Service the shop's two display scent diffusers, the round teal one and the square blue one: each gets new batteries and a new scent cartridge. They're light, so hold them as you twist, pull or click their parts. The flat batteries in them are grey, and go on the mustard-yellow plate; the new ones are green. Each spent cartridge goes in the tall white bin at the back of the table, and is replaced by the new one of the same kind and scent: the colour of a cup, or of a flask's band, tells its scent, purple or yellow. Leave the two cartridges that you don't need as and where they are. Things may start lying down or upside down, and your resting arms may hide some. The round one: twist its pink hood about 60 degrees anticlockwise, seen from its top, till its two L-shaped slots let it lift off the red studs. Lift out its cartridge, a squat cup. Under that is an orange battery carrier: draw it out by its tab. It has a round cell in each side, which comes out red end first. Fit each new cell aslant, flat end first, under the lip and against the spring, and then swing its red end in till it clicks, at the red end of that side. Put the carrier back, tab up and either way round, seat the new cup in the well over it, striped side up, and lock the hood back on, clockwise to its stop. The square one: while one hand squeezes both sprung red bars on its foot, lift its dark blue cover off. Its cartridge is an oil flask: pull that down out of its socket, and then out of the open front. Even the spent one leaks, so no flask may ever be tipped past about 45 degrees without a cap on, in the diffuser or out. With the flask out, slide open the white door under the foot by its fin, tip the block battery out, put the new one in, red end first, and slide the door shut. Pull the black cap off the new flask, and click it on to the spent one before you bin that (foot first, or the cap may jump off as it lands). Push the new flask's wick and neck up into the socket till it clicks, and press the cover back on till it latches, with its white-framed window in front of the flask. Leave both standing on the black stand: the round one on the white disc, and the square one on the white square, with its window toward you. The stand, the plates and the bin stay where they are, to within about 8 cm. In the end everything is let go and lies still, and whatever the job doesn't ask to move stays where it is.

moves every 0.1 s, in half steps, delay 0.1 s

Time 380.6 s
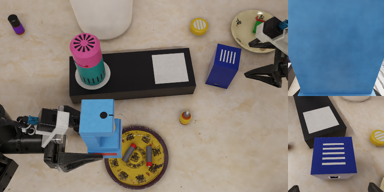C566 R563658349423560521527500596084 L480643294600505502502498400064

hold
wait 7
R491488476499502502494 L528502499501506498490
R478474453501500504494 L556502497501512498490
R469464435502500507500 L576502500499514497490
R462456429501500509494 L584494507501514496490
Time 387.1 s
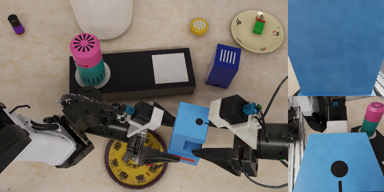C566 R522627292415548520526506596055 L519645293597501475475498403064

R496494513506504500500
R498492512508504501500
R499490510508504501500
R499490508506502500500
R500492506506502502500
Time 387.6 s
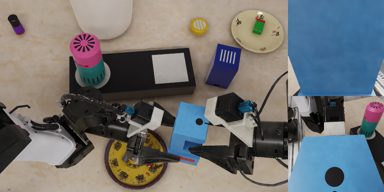C566 R521628293415548521527506596055 L519645293597501475475498403064

R498492506506502502500
R499492504
R499496502
hold
hold
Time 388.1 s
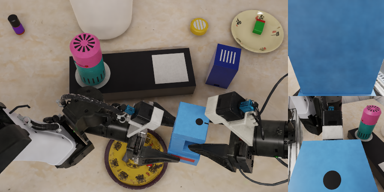C566 R521627293415547523528503596055 L519645293597501475475498403064

hold
hold
R500500500500500500460
R500500500500500500460
R500500500500500500464
R500500500500500500474
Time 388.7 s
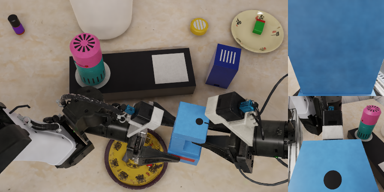C566 R521627293415547523528503596027 L519645293597501475475498403064

R500500500500500500474
R500500500500500500474
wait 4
R501506498
R503514499
R503514499
R503518499
R503522497
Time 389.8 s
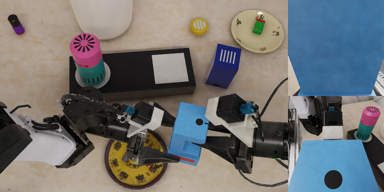C566 R521627293414546524528502596027 L519646293597502475475497403064

R505522497 L499496502
R505526497494500498490 L499494502
R505530497493498496490 L499492502
R504530495493498496490 L499492502
R502528492493498496490 L500490500
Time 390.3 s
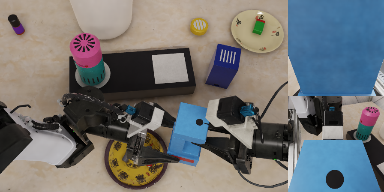C566 R521628294414545525528501596027 L519646293597503474475496403064

R502528492493498496490 L500490500
R504528493491498495490 L500490500
R504526493491498495490 L500490500
R504526493491498495490 L500492500
R503526491491498495490 L500492500
R502526492491498495490 L500492500
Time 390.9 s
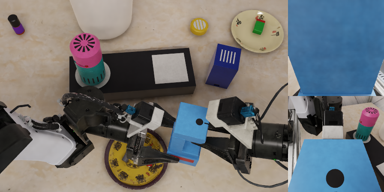C566 R521628294414544525528500596027 L519646293597503474475496403064

R504524493491498495490 L502490501
R504522493491500495490 L502490501
R504522493491500495490 L502490501
R504522493489500494490 L502490501
R504522493489500494490 L502490501
R504522493489500494490 L502490501
R504522493489500494490 L502490501
R504524493489500494490 L502490501
R504522493489500494490 L502490501
R504524493489500494490 L502490501
R504530493489500494490 L502492501
R505536491489500494490 L502492501
R507536492489500494490 L500492500
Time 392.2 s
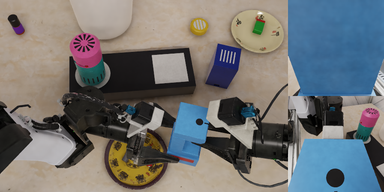C566 R521628294413543525528499596027 L519647293597503475475496403064

R507536492490500492490 L500492500
R505534491490500492490 L500492500
R505532491490500492490 L500492500
R507534492488502492490 L500492500
R507534492488502492490 L501492498
R505534491488500492490 L501492498
R505534491488500492490 L500492500
R507534492488502492490 L500492500
R505534491488502492490 L500492500
R505534491488502492490 L500492500
R507534492488502492490 L500492500
R507534492488502492490 L501492498
R505534491488502492490 L500492500
R505534491488500492526 L500492500
R507534492488502492526 L500492500
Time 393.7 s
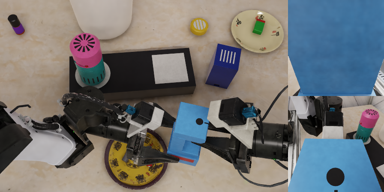C566 R521629294413542525527499596028 L519647293597503475475496403064

R507532492488502492523 L500494500
R503508497496502494500 L496520499496500507490
R503508497496502494500 L496518499496498507490
R503506497 L496520499496498507490
R503506499 L497518501496498507490
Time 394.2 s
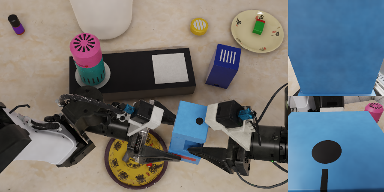C566 R521632293413544523527502596052 L519643293597500474474500403064

R518494495 L497516501496498507490
R534482492 L496514501496498505490
R542472488 L495512503
R540468488 L495510503
R528464484507494504500 L496510501
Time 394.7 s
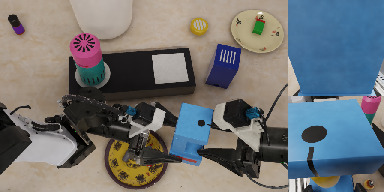C566 R527633292417551524531506595052 L520644292597500474474500403064

R512456489511490510500 L496516501496500505490
R504446495516490514500 L496524501493500508490
R502444501518490514500 L497524501493500508490
R503442503518492514500 L498520499494500506490
R504440506520492515500 L501518498494502506490
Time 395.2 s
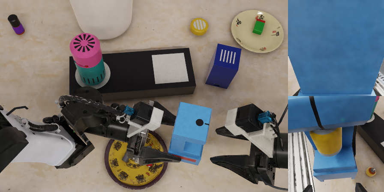C566 R532634289419554521531510595052 L519643293597500475475500403064

R504442506520492515500 L501516498496502505490
R504442506520492515500 L500512500
R498446506520492515500 L500510500
R494450506520494515500 L502508501
R491454508520494515500 L502506501
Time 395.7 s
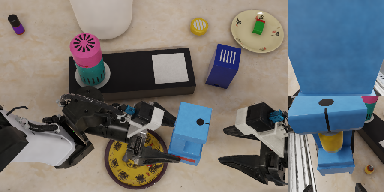C566 R535632288418554520530510595053 L519644293597502475475498403064

R492454512520496515500 L503504499
R491452514520496515500
R491452516520498515500
R491458514519498513500
R494468511516498509500
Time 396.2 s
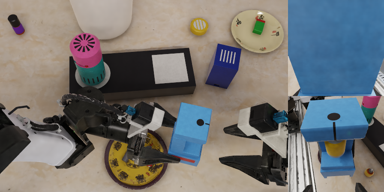C566 R534629288417551521528507596053 L519645293597502475475497403064

R498482508508498507500
R498490506
hold
hold
R500504500
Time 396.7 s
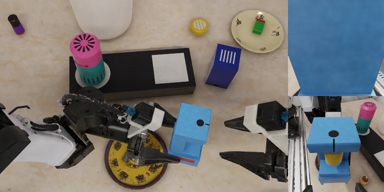C566 R533625290414546523527503596053 L519645293597502475475497403064

R500504500
hold
hold
hold
hold
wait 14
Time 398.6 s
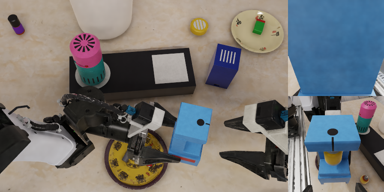C566 R534626290414547522527504596053 L519645293597502475475498403064

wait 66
R496496499495502496500
R492492498490502491500
R494492498492502491500
R498498499492502493500
R504508501491504497500
R502510501492504498500
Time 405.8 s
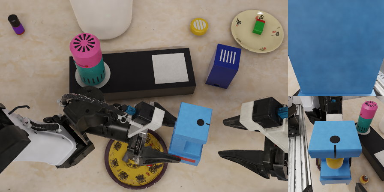C566 R533624290416549522527504596053 L519645293597502475475498403064

R502506501494502498500
R502504501
hold
hold
hold
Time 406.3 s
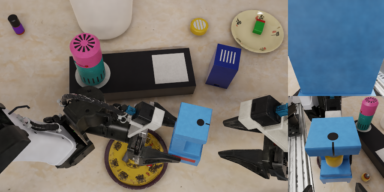C566 R533624290416551521528506596053 L519645293597502475475498403064

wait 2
R484496505505500504500
R469492511508500507500
R472494510509500505500
R472504516507504504500
R474510521505506504500
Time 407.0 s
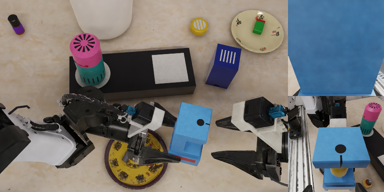C566 R529623289415549520526504597053 L519645293597502475475498403064

R472512520505504504500
R481508519505506504500
R485508520505506504500
R486510516506504502500
R483512513506504502500
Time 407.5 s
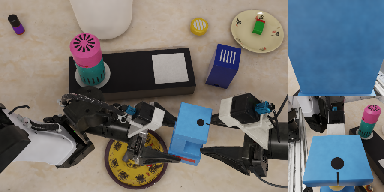C566 R525624291415548521527505596053 L519645293597502475475498403064

R484514511
R483514513
R487512513
R492508512
R494506511
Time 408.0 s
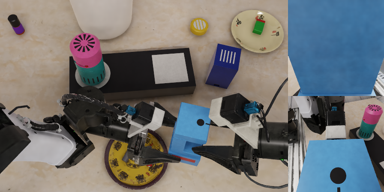C566 R522626292415547522527504596053 L519645293597502475475498403064

R498506508
R496508505
R496508505
R497506503
hold
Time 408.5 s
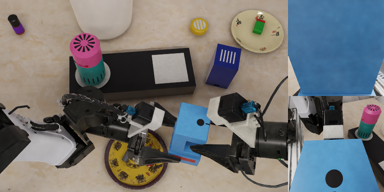C566 R522626293415547523528504596053 L519645293597502475475498403064

hold
hold
hold
hold
hold
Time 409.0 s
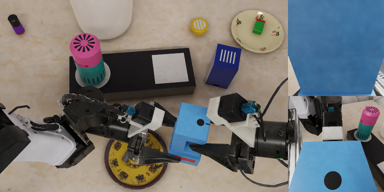C566 R521626293415546524528502596053 L519645293597502475475498403064

R501500498498498499460
R501500498498498499460
R501500498498498499467
R501500498498500499474
R501500498498500499474
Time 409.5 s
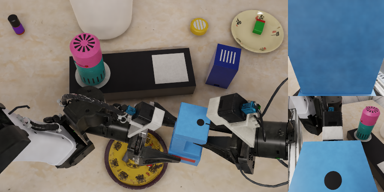C566 R521626293415546524528502596027 L519645293597502475475498403064

R501500498498500499474
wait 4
R503506499
R503514499
R503512499
R503518497
R503524497
R503526497
R503530497
R504534495 L499496502
R504532495 L499494502
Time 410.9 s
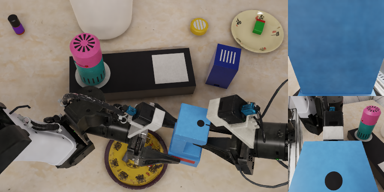C566 R521627293414546524528502596027 L519646292596503474474497404064

R503530497 L499492502
R503528497 L500492500
R504528495 L500492500
R504528495 L499492502
R504528495 L499492502
R504526495495500496490 L500492500
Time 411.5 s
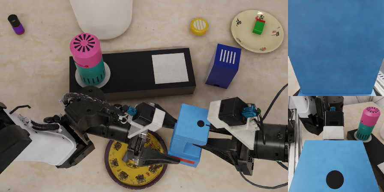C566 R522628293414544524528501596027 L519646292596503474474496404064

R503524497495500496490 L502490501
R503522497495500496490 L501488503
R503522497495500496490 L501488503
R504522495496500494490 L501488503
R504522495496500494490 L501488503
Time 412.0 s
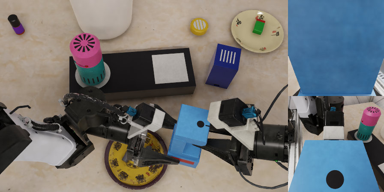C566 R521628293413544524527501596027 L519647292596503474474496404064

R503522497496500494490 L501488503
R505522497496500494490 L501488503
R505522497496500494490 L502490501
R505522497496500494490 L501490503
R504522495494500494490 L501490503
R506528496494500494490 L501490503
R506536496493502496490 L502490501
R506536496493502496490 L502490501
R506536494492502493490 L500492500
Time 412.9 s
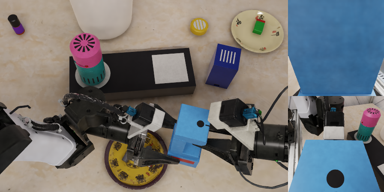C566 R521628293413543524527500596027 L519647292597503474474496403064

R506534496490502492490 L499492502
R508536496490502491490 L499492502
R508534496490502491490 L500492500
R508536496490502491490 L500492500
R508534496490502491490 L500492500
R508534496490502491490 L500492500
R506534496490502491490 L500492500
R506534496490502491490 L500492500
R508534496490502491490 L500492500
R508536496490502491490 L500492500
R508534496490502491490 L500492500
R506534496490502491490 L500492500
R508534496490502491527 L500492500
R508534496490502491527 L500492500
R508534496490502491522 L500494500
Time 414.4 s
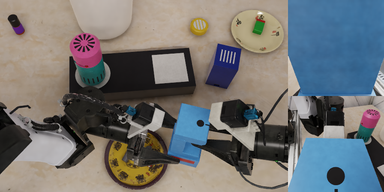C566 R522630293413543524526500596041 L519644293597501474474498403064

R502510501 L497524495496500507490
R504510501495504496500 L497524495498500508490
R504510501494504498500 L497524495500500506490
R520500496494504498500 L497524497500500506490
R534488492494504498500 L497524497500500506490
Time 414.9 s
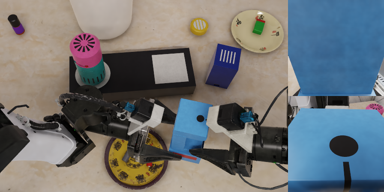C566 R522631293413545523526500597052 L519642293597499475475499403064

R544480489494504498500 L497524497498500508490
R543474485 L497520495496500505490
R533470482 L496520494496502507490
R513456485511490506500 L496524494491502510490
R503446491518488508500 L497526497488500511490
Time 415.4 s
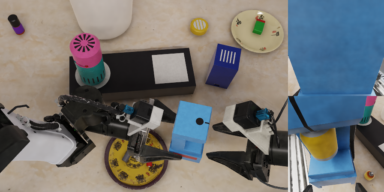C566 R531634291418552523533509594052 L519642293597499475475504403064

R502444494520488509500 L497526495488502511490
R504442499520490509500 L497522495489502509490
R506440502522492511500 L499516497492500506490
R504442499522492511500 L499510497494502504490
R504444499522492511500 L500506500
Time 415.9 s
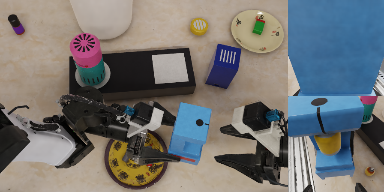C566 R534632289418553522531510594052 L519644293597501475475500403064

R500446500522490511500
R497448503522492509500
R492452504522492509500
R491452508522494509500
R491452510522494509500
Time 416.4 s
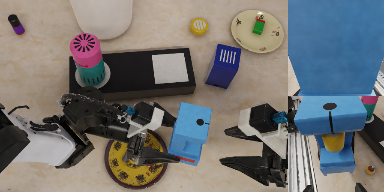C566 R535631288417553520530511595052 L519645293597502475475497403064

R491452510522494509500
R493458508520496509500
R496472507515496507500
R498486506509498505500
R500494506
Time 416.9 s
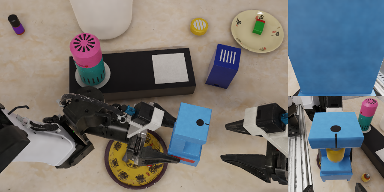C566 R534626289415547522527504596052 L519645293597502474475497403064

R501500504
hold
R501504503
R502504501
R500504500
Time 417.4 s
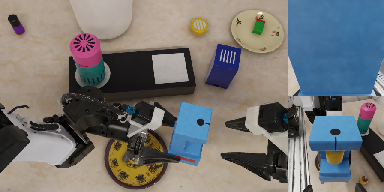C566 R534625289414546523527502596052 L519645293597502474474498403064

R500504500
R500504500
R501504498
R501504498
R501504498
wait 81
R495496503496502494500
R492494506490502491500
R493492508492504491500
R498488512497504495500
R502488513
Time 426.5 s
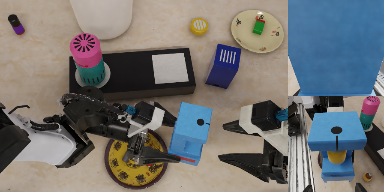C566 R533626289416550521528507596052 L519645293597502474474498403064

R501488511
R501488509
R499486508
R499488508
R500492506
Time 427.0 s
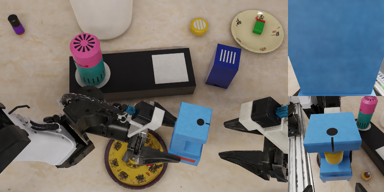C566 R533625290417551522529506595052 L519645293597502474474498403064

hold
hold
hold
hold
R483496501503498503500
R467492506506496506500
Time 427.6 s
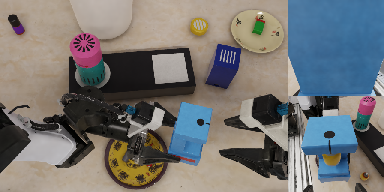C566 R533625290417551522529506595052 L519645293597502474474498403064

R471494505506498506500
R473504512503504505500
R476514515499506504500
R473516512
R483514513499504502500
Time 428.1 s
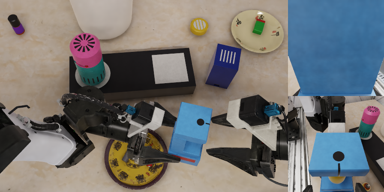C566 R527623290414547521525503597052 L519645293597502474474498403064

R487512513502506501500
R488516511
R485520508
R486520510
R486518510
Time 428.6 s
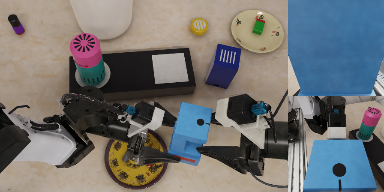C566 R523624291414547522526502597052 L519645293597502474474498403064

R490518511
R493516508
R495512509
R498510508
R498510506
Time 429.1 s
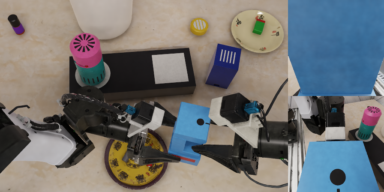C566 R522625292415547523527503596052 L519645293597502475475498403064

R498510506
R499510504
R499508504
R500506500
R500504500
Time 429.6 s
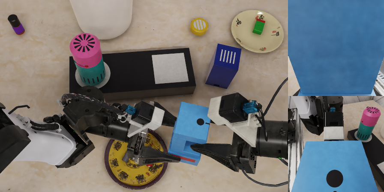C566 R522626293415546523527502596052 L519645293597502475475498403064

R501504498
R501504498
R501504498
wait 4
R501500498498500499460
R501500498498500499460
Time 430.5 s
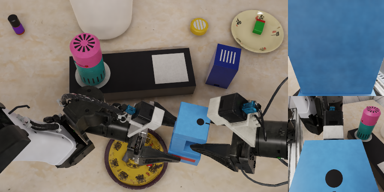C566 R522626293415547523527502596043 L519645293597502475475498403064

R501500498498500499468
R501500498498500499474
R501500498500500500474
R501500498500500500474
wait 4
R501506498
R501512498
R503512499
